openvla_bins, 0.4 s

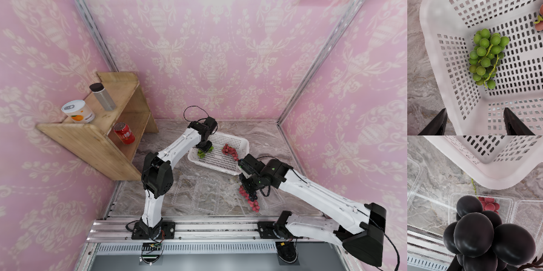R 220 247 652, -5 51 86, 92 -32 24, 25. L -18 62 789, -6 32 94, 81 57 -15, 68. Camera 798, 0 -63 -77

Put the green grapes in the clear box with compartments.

130 147 130 133 132 135 56 144 117 145 128 133 136 185
